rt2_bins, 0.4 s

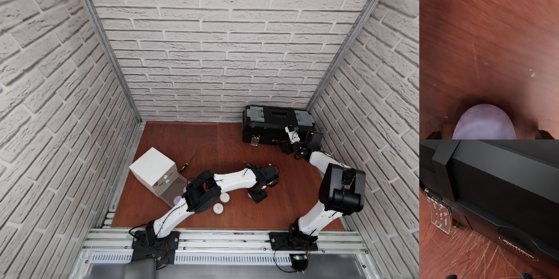R 468 -337 139, 76 38 -52, 44 -90 -1, 43. L 215 -163 20, 10 -19 -98, -88 -48 0, 67. Camera -121 81 877, 63 -1 -78, 0 -100 2

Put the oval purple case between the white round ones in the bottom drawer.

0 128 128 128 128 128 128 128 128 128 128 128 128 128 62
